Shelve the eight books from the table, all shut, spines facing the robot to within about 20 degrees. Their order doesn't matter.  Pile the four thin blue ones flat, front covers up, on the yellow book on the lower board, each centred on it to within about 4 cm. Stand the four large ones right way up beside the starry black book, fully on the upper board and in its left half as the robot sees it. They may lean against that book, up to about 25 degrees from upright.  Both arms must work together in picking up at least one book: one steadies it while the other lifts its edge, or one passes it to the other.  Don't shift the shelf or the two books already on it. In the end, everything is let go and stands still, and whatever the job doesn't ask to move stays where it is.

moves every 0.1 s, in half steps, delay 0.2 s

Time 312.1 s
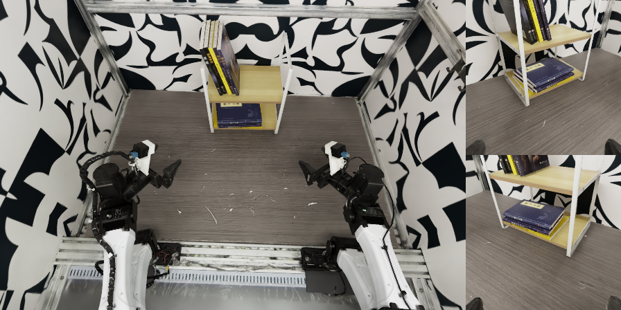C560 R567671349449522583585501553090 L454664346558514580581497442090

done
